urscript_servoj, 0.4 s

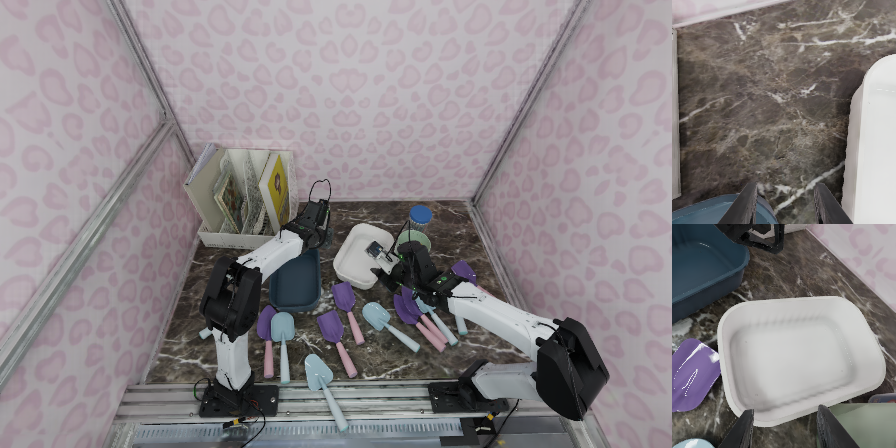R joints 34 76 47 -9 0 -20, 325 -83 160, 64 45 -62, 71 -65 27, 37. L joints -27 110 84 -23 -6 -8, 469 90 125, 61 -20 -76, -28 -96 3, 37. Camera -119 60 894, 64 -2 -77, -2 -100 1
servoj([0.5894, 1.3253, 0.8231, -0.1580, -0.0085, -0.3544]) # right
rq_move(148) # right
servoj([-0.4721, 1.9199, 1.4669, -0.4095, -0.1036, -0.1420]) # left
rq_move(147) # left

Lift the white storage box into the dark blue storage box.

servoj([0.6433, 1.4890, 0.9613, -0.3116, -0.0981, -0.3954]) # right
rq_move(152) # right
servoj([-0.5023, 2.0614, 1.6587, -0.4884, 0.0394, -0.1196]) # left
rq_move(150) # left
